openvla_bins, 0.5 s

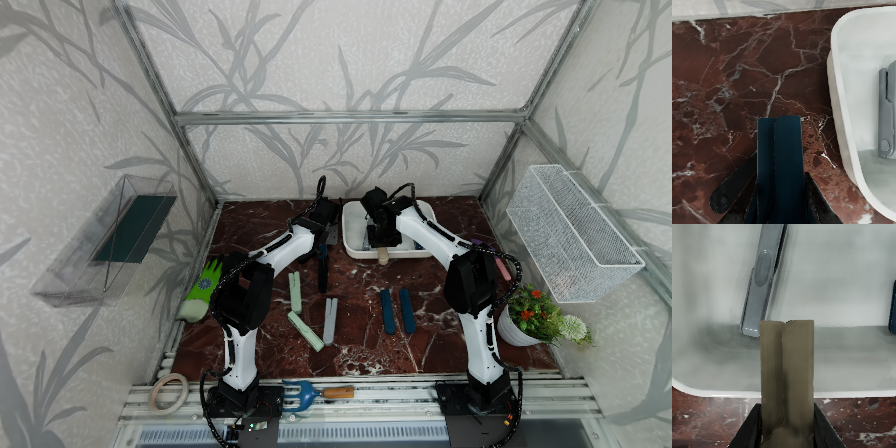R 149 64 941, 2 39 92, 100 -5 0, 30. L -44 31 964, 3 2 100, 100 4 -3, 29. Camera 882, -1 -64 -77

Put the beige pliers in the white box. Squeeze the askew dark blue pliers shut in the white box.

164 103 144 129 129 130 72 174 110 134 133 136 140 71
